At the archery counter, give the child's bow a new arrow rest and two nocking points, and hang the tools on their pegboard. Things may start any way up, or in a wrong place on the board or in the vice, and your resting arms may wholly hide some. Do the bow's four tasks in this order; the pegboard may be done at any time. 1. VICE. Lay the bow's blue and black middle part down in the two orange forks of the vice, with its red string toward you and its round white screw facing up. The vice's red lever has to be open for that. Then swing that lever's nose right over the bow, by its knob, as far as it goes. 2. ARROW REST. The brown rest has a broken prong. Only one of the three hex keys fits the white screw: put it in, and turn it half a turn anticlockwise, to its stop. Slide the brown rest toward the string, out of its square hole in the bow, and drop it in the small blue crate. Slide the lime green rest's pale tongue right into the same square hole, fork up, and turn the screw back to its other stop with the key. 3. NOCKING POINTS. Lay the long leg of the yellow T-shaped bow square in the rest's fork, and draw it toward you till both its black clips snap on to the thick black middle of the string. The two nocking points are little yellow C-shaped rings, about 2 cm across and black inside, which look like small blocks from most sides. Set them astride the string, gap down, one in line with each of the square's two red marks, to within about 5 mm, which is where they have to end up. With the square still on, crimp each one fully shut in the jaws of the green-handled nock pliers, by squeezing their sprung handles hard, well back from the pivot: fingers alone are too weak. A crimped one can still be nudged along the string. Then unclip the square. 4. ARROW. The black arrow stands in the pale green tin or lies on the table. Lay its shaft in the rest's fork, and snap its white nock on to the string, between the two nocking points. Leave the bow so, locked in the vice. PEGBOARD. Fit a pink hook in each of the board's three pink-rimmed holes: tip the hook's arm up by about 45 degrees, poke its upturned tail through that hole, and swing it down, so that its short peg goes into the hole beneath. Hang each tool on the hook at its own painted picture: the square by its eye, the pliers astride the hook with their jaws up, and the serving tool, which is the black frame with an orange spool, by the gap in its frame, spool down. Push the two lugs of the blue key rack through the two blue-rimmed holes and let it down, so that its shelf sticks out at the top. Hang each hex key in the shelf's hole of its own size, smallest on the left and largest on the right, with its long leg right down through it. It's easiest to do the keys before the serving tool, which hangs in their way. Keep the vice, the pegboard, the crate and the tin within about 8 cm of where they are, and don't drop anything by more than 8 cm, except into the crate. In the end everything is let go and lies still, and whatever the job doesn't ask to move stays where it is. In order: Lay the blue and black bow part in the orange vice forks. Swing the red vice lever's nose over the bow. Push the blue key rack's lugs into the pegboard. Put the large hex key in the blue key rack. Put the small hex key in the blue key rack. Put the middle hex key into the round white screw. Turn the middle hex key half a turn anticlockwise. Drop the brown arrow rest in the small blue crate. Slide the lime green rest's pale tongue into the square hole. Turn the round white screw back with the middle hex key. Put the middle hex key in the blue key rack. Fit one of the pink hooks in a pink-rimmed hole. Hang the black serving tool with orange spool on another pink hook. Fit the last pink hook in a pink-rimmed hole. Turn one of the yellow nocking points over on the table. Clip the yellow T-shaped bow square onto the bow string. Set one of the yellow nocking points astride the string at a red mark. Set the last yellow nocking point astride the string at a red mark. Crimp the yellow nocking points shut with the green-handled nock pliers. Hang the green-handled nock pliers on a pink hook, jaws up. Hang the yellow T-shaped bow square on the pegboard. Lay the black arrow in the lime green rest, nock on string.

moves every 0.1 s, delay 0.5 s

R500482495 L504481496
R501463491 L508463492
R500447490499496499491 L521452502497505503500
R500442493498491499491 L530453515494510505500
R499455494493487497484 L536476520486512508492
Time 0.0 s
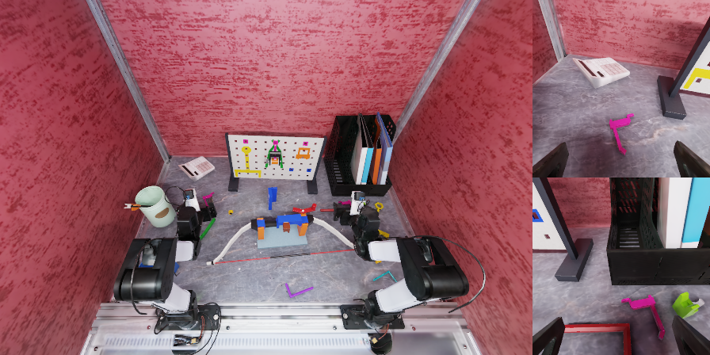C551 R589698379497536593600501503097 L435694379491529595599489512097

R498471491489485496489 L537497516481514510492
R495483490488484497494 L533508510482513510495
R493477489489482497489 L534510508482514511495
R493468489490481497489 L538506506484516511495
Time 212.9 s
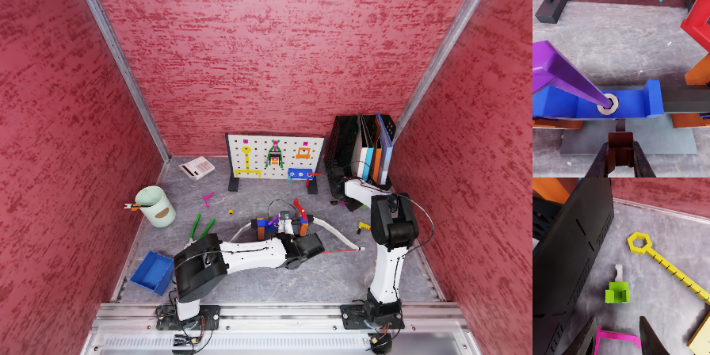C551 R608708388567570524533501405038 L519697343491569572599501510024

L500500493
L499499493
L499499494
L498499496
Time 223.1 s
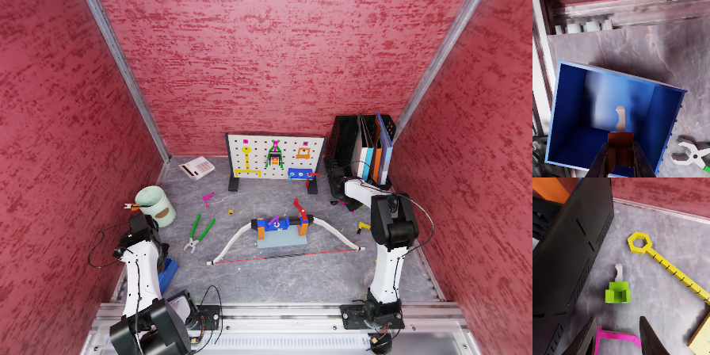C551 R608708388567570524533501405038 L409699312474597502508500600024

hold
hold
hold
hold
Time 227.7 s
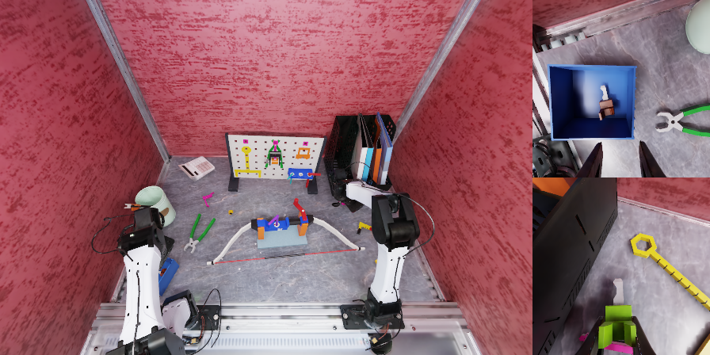C551 R609710388566570526538498408023 L415688316471594515531494595035

R466462489499487495490 L514488513507518500500
R472465491501489496490 L512490512507515500500
R474461491501489496490 L512489513507515500500
R475458490501488495490 L513489514507516500500
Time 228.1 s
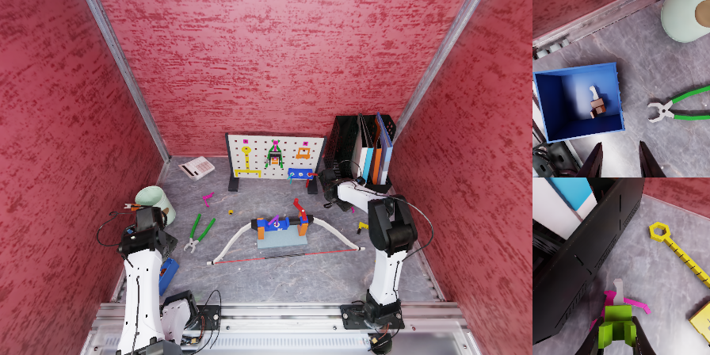C551 R596706388563570534550497413023 L417685319472593522544492589035

R471453488500486495490 L514486516508518501500
R476456491502489496490 L511488515508514500500
R476456490503488496490 L511488515509515500500
R476457487502487496490 L512487516509516500500
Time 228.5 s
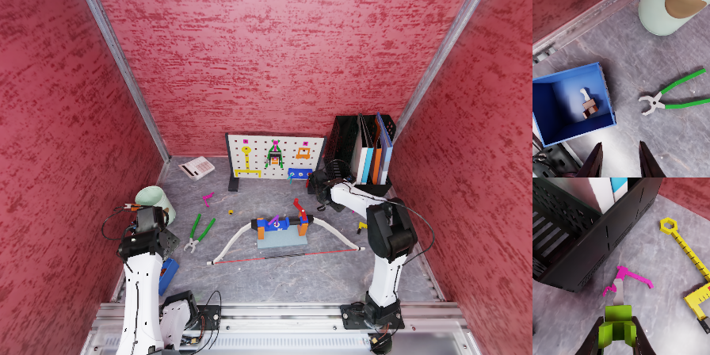C551 R586701385559570539560493421023 L420683321475592529556489582035

R471455484501485496490 L514484518510519501500
R478461487502488497490 L512486516509515500500
R477463486502488498490 L513485517509516500500
R475466482502487498490 L514485517510518500500
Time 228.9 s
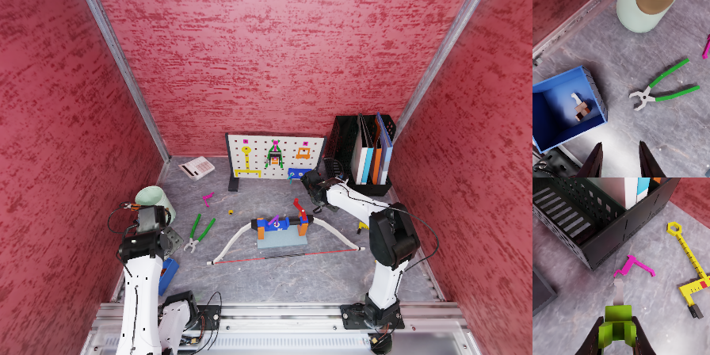C551 R577694381556570544570489430023 L423680323478591535567488574035

R470466480502485498490 L516483519511520501500
R464468476502482499490 L516482519511521501500
R465472474502482499490 L517480520511522501500
R469476474501483499490 L517480520511521501500
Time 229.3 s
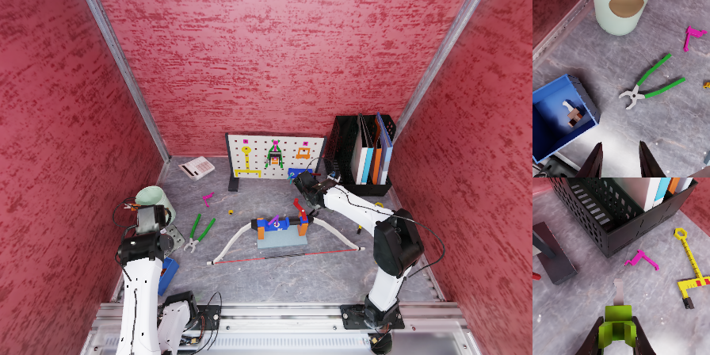C551 R568688377550570551579486441023 L426678325482589541576486563035

R469484471500483499490 L517480520512521501500
R470489470500483499490 L518481519512522501500
R469492469500483499490 L517481519512522501500
R468492469502483501490 L518478521513523501500
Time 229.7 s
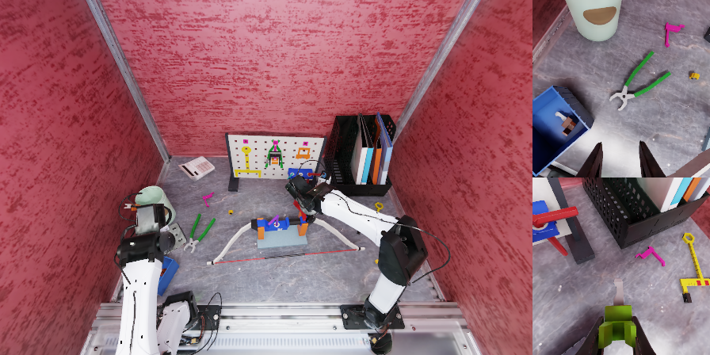C551 R558682371543570558587484454023 L429675328488587547585485550035

R466493470503484503490 L519476522513524501500
R473492476504487504490 L517479520512521501500
R475492480505489505490 L518479521512523501500
R477493483505490506490 L520478521513526501500
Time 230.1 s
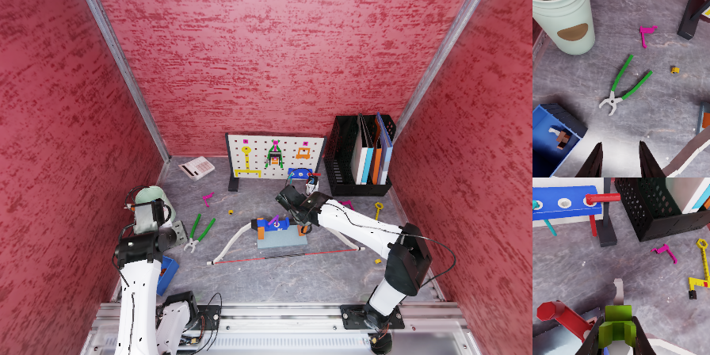C551 R547680363533570564594481472023 L432671331495584554593484533035

R478493483505491507490 L523474523514529501500
R478492484505492507490 L524472524515531501500
R481492486506493508490 L525472523516532502500
R482492487506494509490 L526472522516532502500
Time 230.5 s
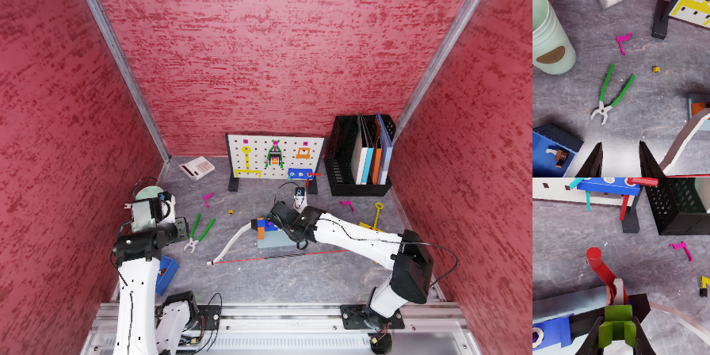C551 R537682354523570568597479488023 L436666335504580559598484514035

R484492489505495509490 L525473521516532501500
R484490490505496509490 L526472520516532501500
R484491491505496510490 L526471519517532501500
R485493490505497510490 L527472517516532501500
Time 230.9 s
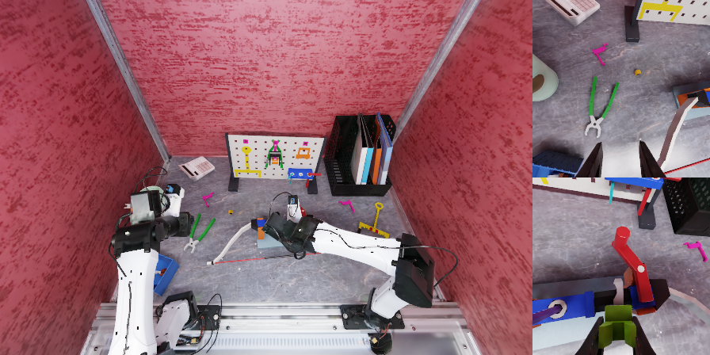C551 R531684348515569571598481497023 L441662340518577561598486489035

R486494490504497510490 L527473516515532500500
R486495490504497511490 L528474514514533500500
R487498489502498511490 L523481508511525499500
R488501488501498511490 L518487501508517497500
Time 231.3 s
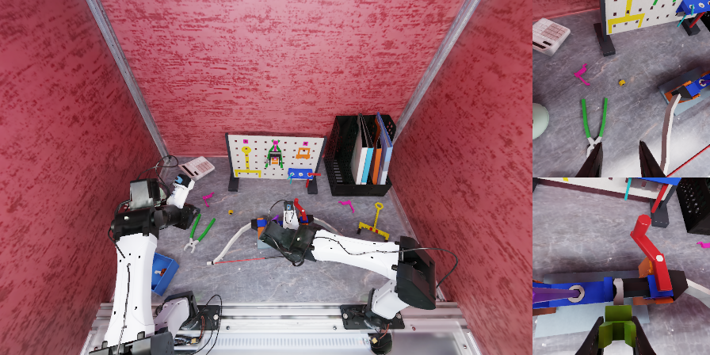C551 R527686345509568572599484503023 L446656346532573561592491462035

R488505487499498510490 L513492497505510496500
R489506487498498509490 L511492497504507496500
R489506489498499510490 L509492498504506496500
R490507490498499510490 L509492499504505496500
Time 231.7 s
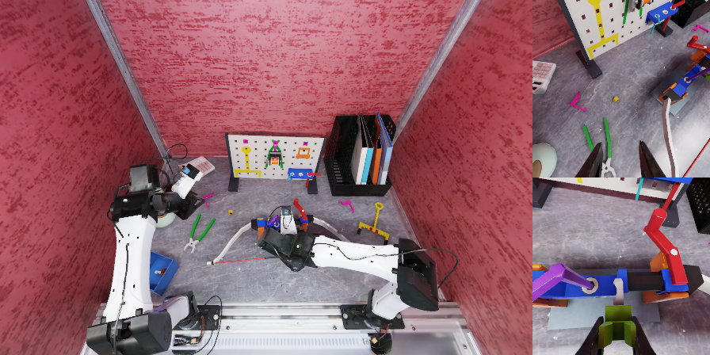C551 R524688342503566575599488506023 L451650352545568557579499439035

R492506492499499508490 L508493499504504496500
R493504494500500507490 L505494500503503497500
R492502497501500507490 L503496500502502498500
R493500497501500506490 L501497501
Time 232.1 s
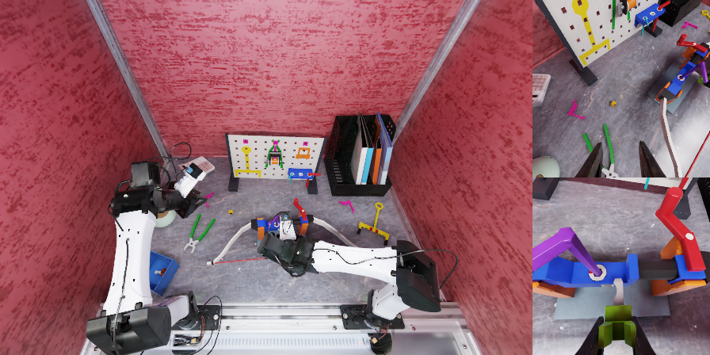C551 R522692339499568573599492509023 L453649352549567555574501433035

R494502498501500505490 L500498501
R494503498501500505490 L499499501
R495504498501500504490
R495505497500500504490
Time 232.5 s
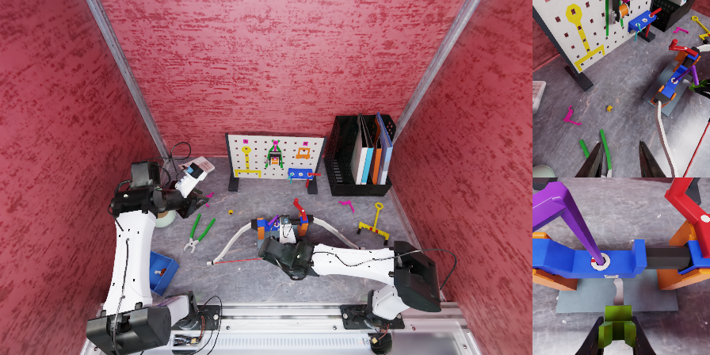C551 R521695337496570572599495510023 L455648352554564554571500430035

R495505498501501504490
R495504498501501504490
R495502498501501504490
R495498498501500504490
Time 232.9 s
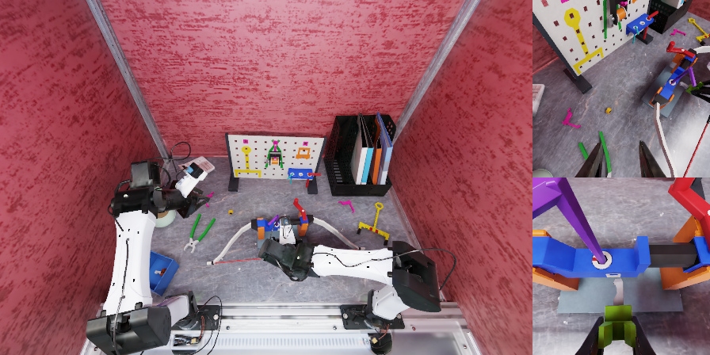C551 R521697337495569572599496510023 L455648352555563555571500429035

R496497498501500504490
R496497497501500504490
R496497497501500504490
R497497497
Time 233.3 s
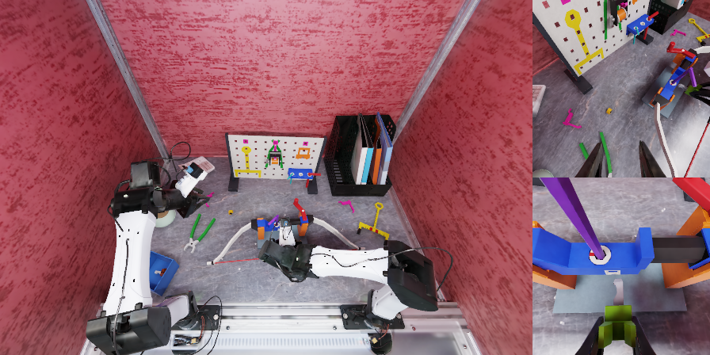C551 R521699337496570572599496510023 L455647352555563555571500429035

R498497498
R500497499
R501497499
R501497499
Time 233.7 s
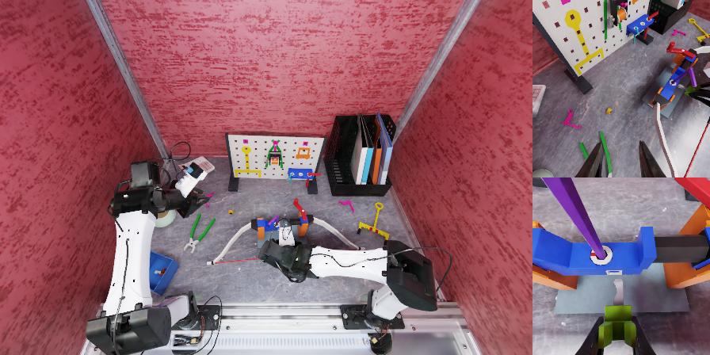C551 R520700337495569572600498510023 L455647352555563555571500429035

R501497499
R500498500
hold
hold
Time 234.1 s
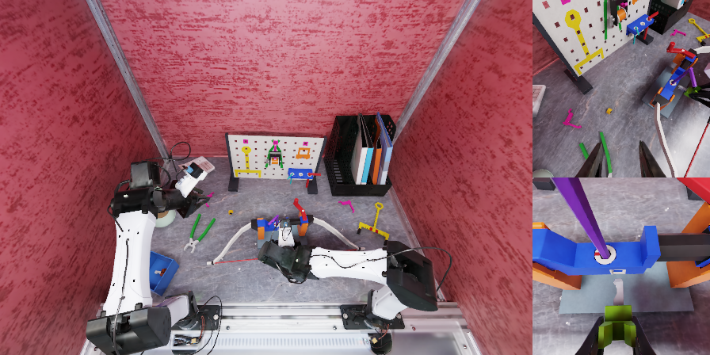C551 R520699337493569572600500509023 L455647352555563555571500429035

hold
hold
hold
hold
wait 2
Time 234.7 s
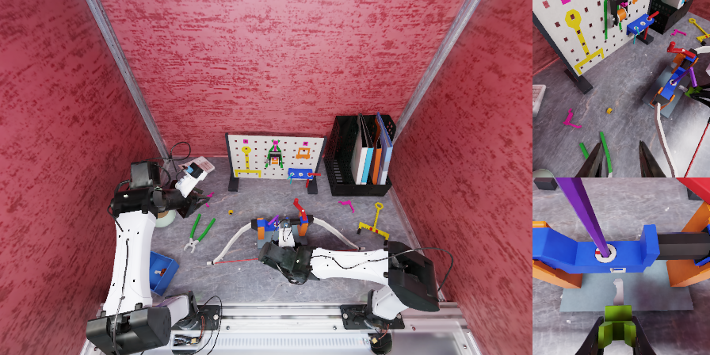C551 R520699336493569572600500510023 L455648352555563555571500429035

R500499503
R500499505
R499499506501500499490
R498498506
R498498506
R497498505
R497498504
R497498504
R497498504
R497499504
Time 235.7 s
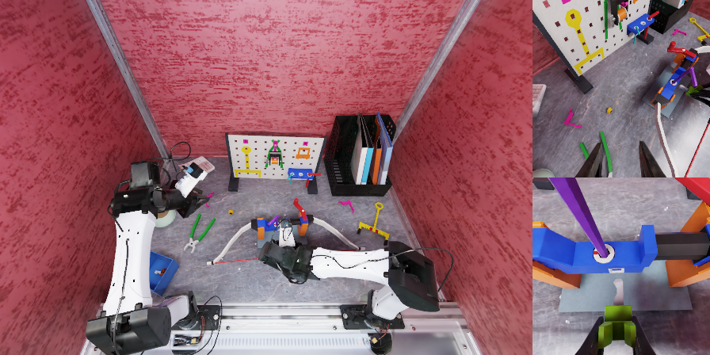C551 R520699337493569572600500510023 L455648352554563555571500429035

R497500503
R498501502
R499502501
R500502501
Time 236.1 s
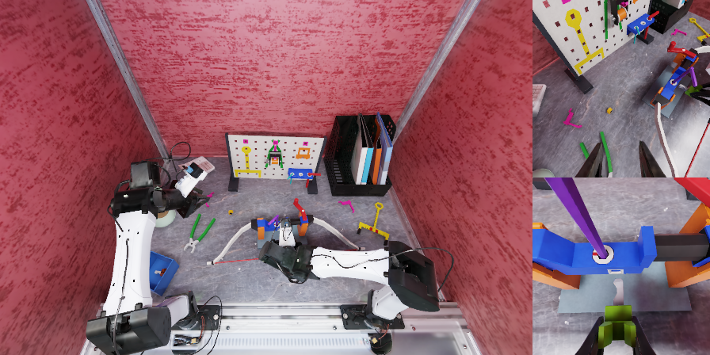C551 R520699337493569572600499510023 L455648352554563555571500429035

R500502501
hold
hold
hold
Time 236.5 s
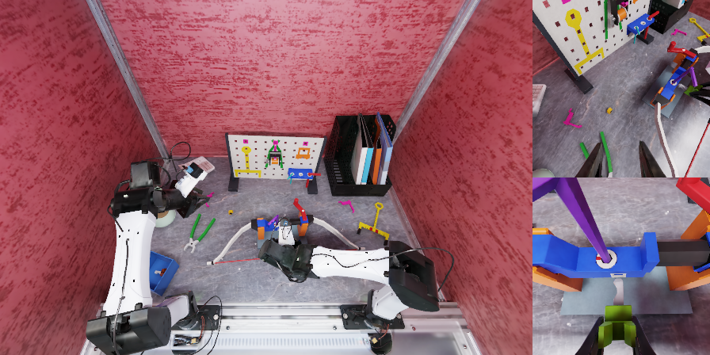C551 R519698338493568573599500510023 L455648352554563555571500429035

hold
hold
hold
R501500502
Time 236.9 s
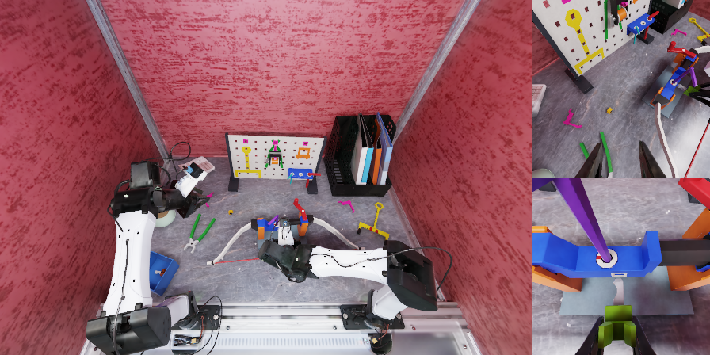C551 R519699338493569572599499510023 L455648352554563555571500429035

R501500502
R501500503
R500500502
R500500502
R500500502
R500500503
R499501503
R499501503
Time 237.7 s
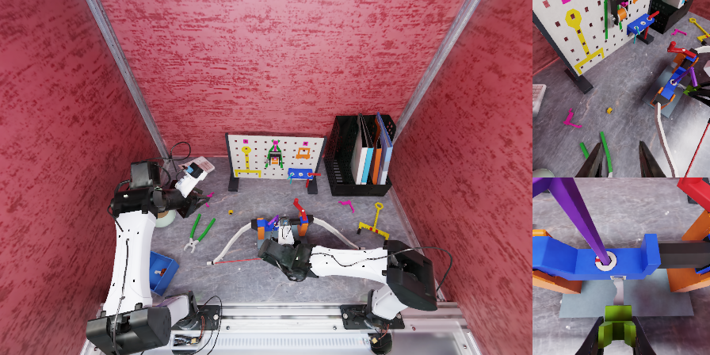C551 R519699338493568573600499510023 L455648352554563555571500429035

R499501503
R499500504
R499500504
R499500505
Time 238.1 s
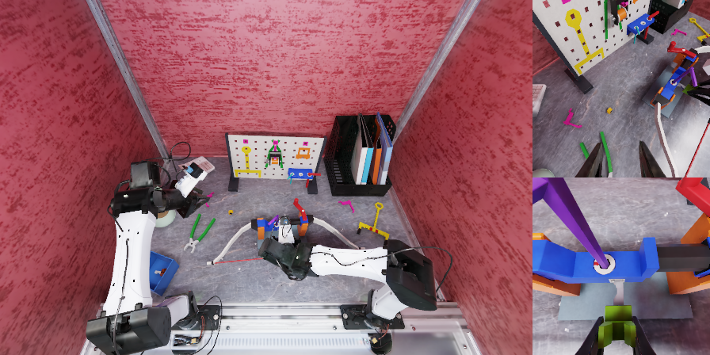C551 R520699339494568573600499510023 L455648352554563555571500429035

R500500504
R500500502
hold
hold
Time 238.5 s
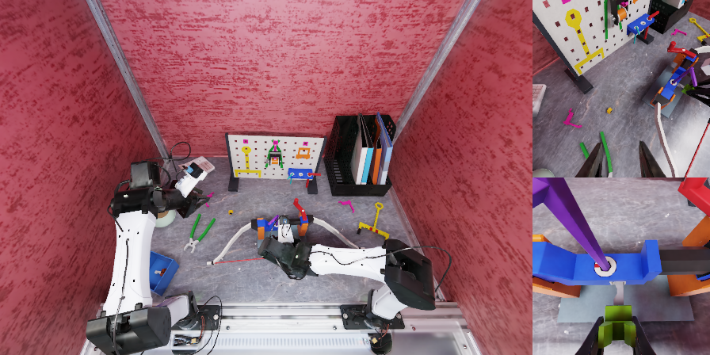C551 R519699340493568573599499510023 L455648352554563555571500429035

R500500503
R500500506
R500499507501501500490
R500500508
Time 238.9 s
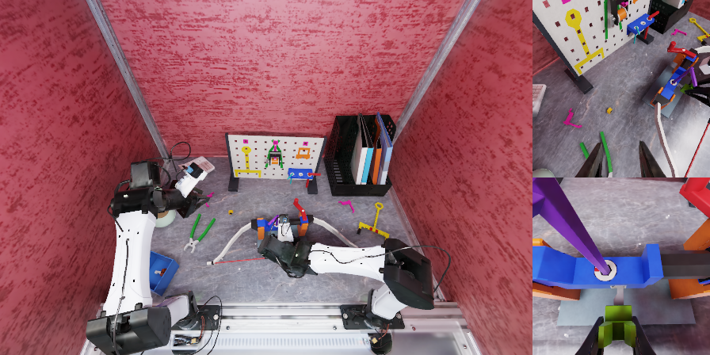C551 R519699341493568573599499510023 L455648352554563555571500429035

R500500508
R500500508
R500500507
R500500506
R500499506
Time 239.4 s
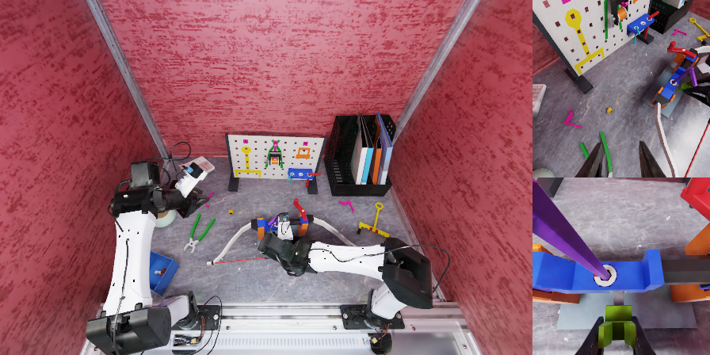C551 R519699342493568573600499510023 L455648352554563555571500429035

R500499505
R500500504
R500500503
R500499503
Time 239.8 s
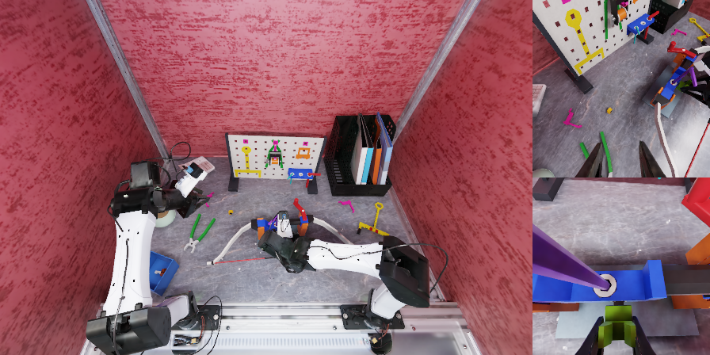C551 R519699345494568573600499509023 L455648352554563555571500429035

R500499503
R500500503
R500500503
R500499503
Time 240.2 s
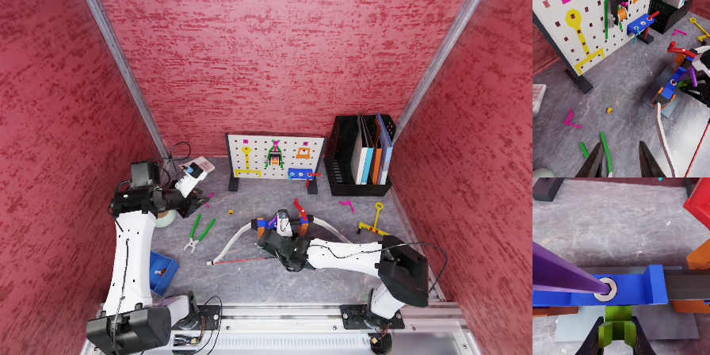C551 R518699345494568573600499510023 L455648352554563555571500429035

R500499503
R500499503
R500499503
R500500503
R500500503
R500499503
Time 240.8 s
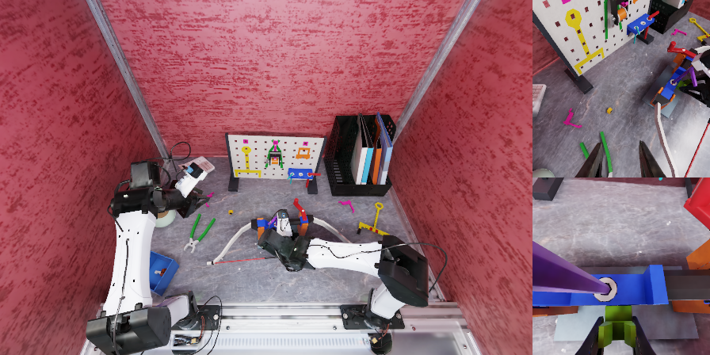C551 R518699345494568573599498510023 L455648352554563555571500429035

R500499503501500501514
R500500503501500501512
R500499503501500501511
R499501496
R498502493
R499501494
R500502495
R500502495
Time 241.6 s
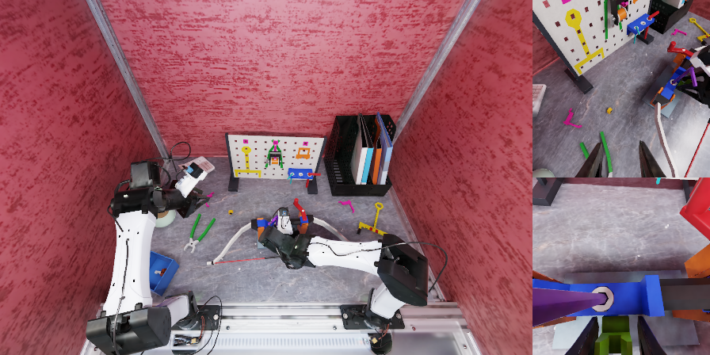C551 R519698348494567574600499508034 L455648352554563555571500429035

R501502496
R503502497
R504503498
R504503498
R503502498
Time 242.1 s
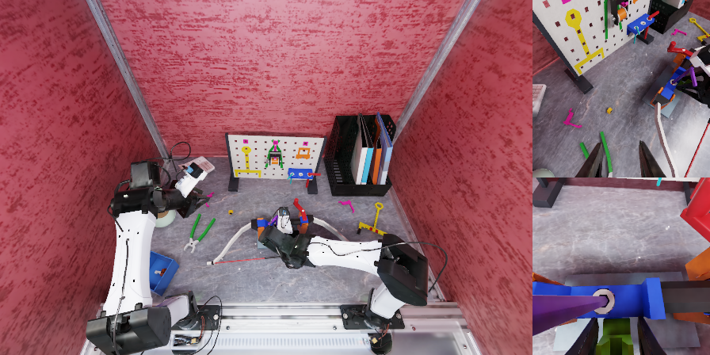C551 R519698348493567574600500509035 L455648352554563555571500429035

hold
hold
hold
R500498497
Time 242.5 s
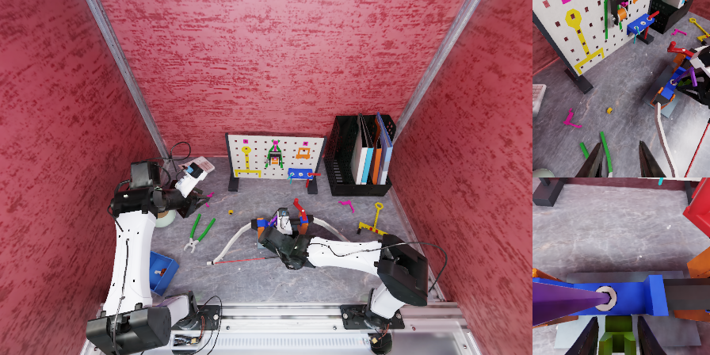C551 R518699347493567574600499509035 L455648352554563555571500429035

R500497495
R499495495
R500494496
R500492497
R499491497501501503500
R499490498501501503500
